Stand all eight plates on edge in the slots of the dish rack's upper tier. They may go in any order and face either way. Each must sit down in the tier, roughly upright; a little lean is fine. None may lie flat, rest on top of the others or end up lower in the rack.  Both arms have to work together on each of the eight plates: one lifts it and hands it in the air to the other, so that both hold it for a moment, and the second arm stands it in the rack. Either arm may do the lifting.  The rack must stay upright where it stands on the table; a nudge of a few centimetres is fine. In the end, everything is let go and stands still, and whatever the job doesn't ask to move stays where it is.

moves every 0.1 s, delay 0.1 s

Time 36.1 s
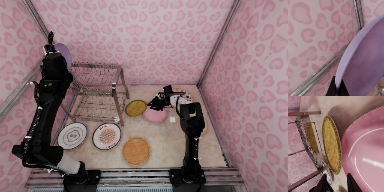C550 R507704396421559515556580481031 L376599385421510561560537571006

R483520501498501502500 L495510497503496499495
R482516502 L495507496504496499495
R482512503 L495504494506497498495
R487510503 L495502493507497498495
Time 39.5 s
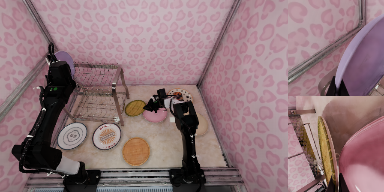C550 R498712397420558514555581479005 L374612386421516559561527574006

R499498501 L499504499497499501495
R500498501 L499504499497499501495
R500498501 L499504499497499501495
R500498501 L499504499497499501495
R500498501 L499504499497499501495
R501495501501500499496 L499504499497499501514
R502491500501500498496 L499503499497499501511
R505481500500500497496 L503500500501501499508
R507472499500500496496 L510485503512503497500
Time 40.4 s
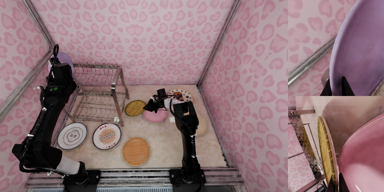C550 R498712397420558514555581478005 L373617383419521554558540571017

R510458501503500500496 L519478496516503496500
R511447503507500505496 L528477490516503496500
R510451506508500506496 L527476488516503496500
R511449504509499510496 L529472481517507495500
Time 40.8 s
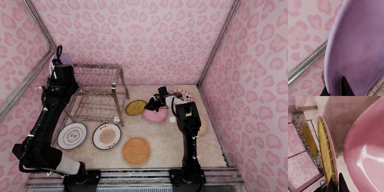C550 R500706394421560511556579474005 L374619382418522552556544570017

R510450500509498513496 L530470477518511493500
R507455498508498512496 L528470480519511492500
R509453492510498512496 L527467480521513488500
R510450490511498512496 L527466482522516485500
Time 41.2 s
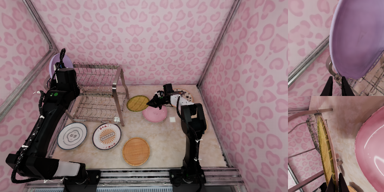C550 R505693394415551515547585477005 L381618373420524556559548565017

R508456490511498511496 L526470488521516484500
R509452491512499511496 L530473493521518479513
R509451490513498511496 L535475498520519475513
R507458491512498509496 L534474503521518476508
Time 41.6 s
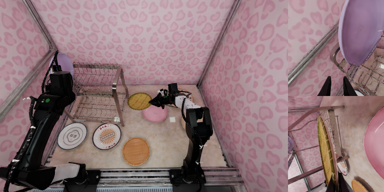C550 R508683390411543518540590481005 L384617366427530562568545558026

R507454491513498509496 L537471500521518474500
R507452489513498510496 L539472498520518472500
R506458489511498509496 L537469498521516473500
R506453488512498509496 L538468497521516471500
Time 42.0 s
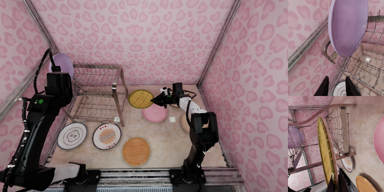C550 R511674386409536520534593487005 L389617364437540567578537550030

R505451488513497509496 L540469495519517470500
R504458489511497508496 L538468497519515472500
R502455488512497508496 L541467496519516471500
R501453486512497508496 L543468494518516469500
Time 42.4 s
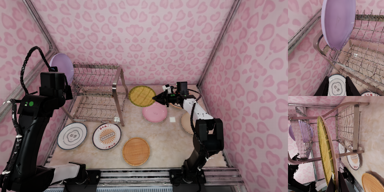C550 R513661382406527522526596494005 L395617360453550573588523541030

R500459488511497507496 L540466496518515471500
R499455487512497507496 L542464494518515470500
R497453486513497508496 L544464493517516469500
R497460488511498506496 L541464496517514471500
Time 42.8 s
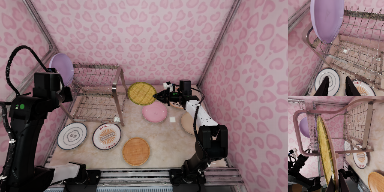C550 R513650377404519521520598500005 L402616356468558575594509533030

R494457487512498506496 L543463495516515470500
R491454487513498506496 L545462494515516469500
R491460489512499505496 L542463496515514472500
R485458487513498505496 L543463496514515471500
